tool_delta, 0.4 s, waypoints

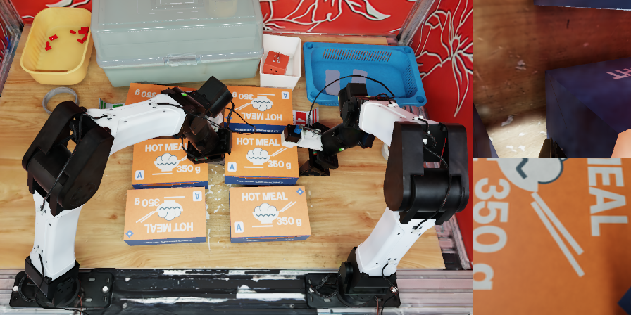R 190 817 430, -57 82 1, 1 -1 100, 69. L 5 821 424, 39 92 -2, 92 -39 0, 0. Camera 852, 4 88 47, 100 -5 0

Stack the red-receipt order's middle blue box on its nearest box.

R536496481499509495501 L501536469489505506500
